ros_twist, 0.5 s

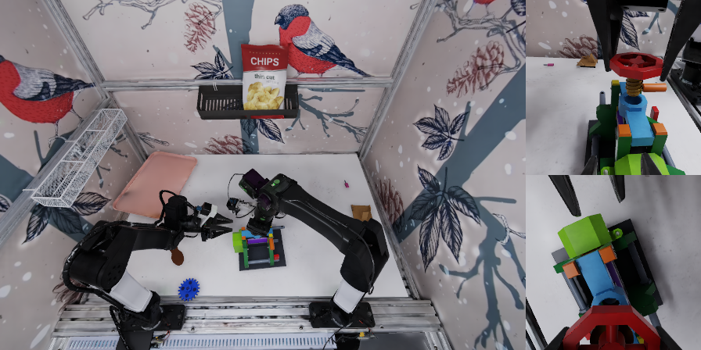R 238 -37 186, 9 24 -97, 95 -31 1, 54. L 258 65 149, 0 -99 -12, -100 -1 3, 31. Camera -127 -58 881, 64 0 -77, -1 -100 -1

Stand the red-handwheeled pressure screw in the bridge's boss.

right_twist: {linear: {x: -0.002, y: 0.003, z: -0.007}, angular: {x: 0.00, y: 0.00, z: 0.00}}
right_gripper: {position: 0.013}
left_twist: {linear: {x: 0.000, y: 0.000, z: 0.000}, angular: {x: 0.00, y: 0.00, z: 0.00}}
left_gripper: {position: 0.030}
